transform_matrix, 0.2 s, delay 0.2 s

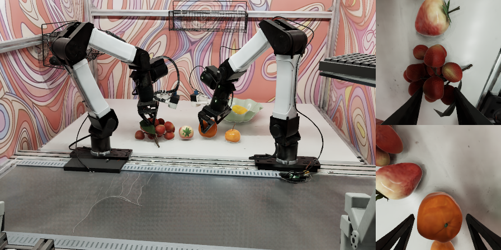R 229 -50 47, 26 28 -93, 87 -49 9, 94. L 174 164 80, 18 -14 -97, -98 -9 -17, 56. Camera -1072 -108 503, 94 10 -33, 11 -99 0
right matrix: 0.426 0.867 0.257 0.229 0.827 -0.489 0.278 -0.050 0.366 0.094 -0.926 0.047; gripper: 0.094
left matrix: 0.066 -0.982 0.178 0.174 -0.986 -0.091 -0.138 0.164 0.152 -0.167 -0.974 0.080; gripper: 0.056

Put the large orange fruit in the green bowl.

right matrix: 0.423 0.866 0.267 0.235 0.822 -0.491 0.289 -0.043 0.381 0.097 -0.919 0.034; gripper: 0.095
left matrix: 0.055 -0.978 0.201 0.181 -0.984 -0.088 -0.157 0.158 0.172 -0.189 -0.967 0.077; gripper: 0.058
